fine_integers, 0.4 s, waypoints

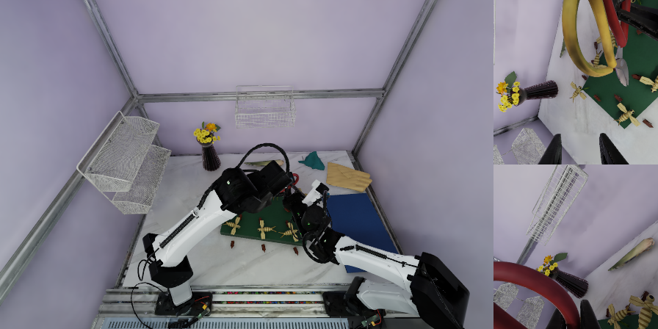R 330 -89 268, 98 22 2, 14 -58 -80, 10. L 269 39 350, 69 -4 -72, -68 -35 -64, 34. Camera -103 47 884, 66 3 -75, 0 -100 -3
32995,-8867,26838,-16714,6233,-15237,964,26935,3874,35047,-21222,14944,-8869,3355

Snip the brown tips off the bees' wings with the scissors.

31858,-18015,23333,-20289,6957,-9223,0,26636,4305,35510,-21257,14932,-8996,3344
